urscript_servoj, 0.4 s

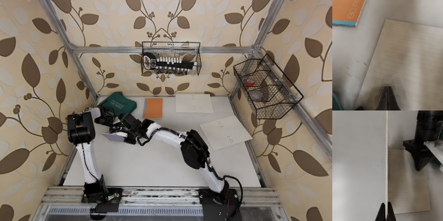R joints 60 127 111 -35 -4 -26, 280 203 132, 24 58 -78, 97 -12 21, 2. L joints 12 131 91 -54 47 97, 424 271 16, 11 -72 -69, -99 -12 -3, 0. Camera -142 -38 884, 64 1 -77, 1 -100 -1
servoj([1.0407, 2.2089, 1.9311, -0.6178, -0.0731, -0.4531]) # right
rq_move(249) # right
servoj([0.2033, 2.2799, 1.5867, -0.9488, 0.8252, 1.6933]) # left
rq_move(255) # left

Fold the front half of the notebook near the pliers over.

servoj([0.9203, 2.4183, 2.3285, -0.9355, -0.3411, -0.2912]) # right
rq_move(255) # right
servoj([0.1945, 2.2835, 1.6070, -1.0127, 0.7813, 1.6843]) # left
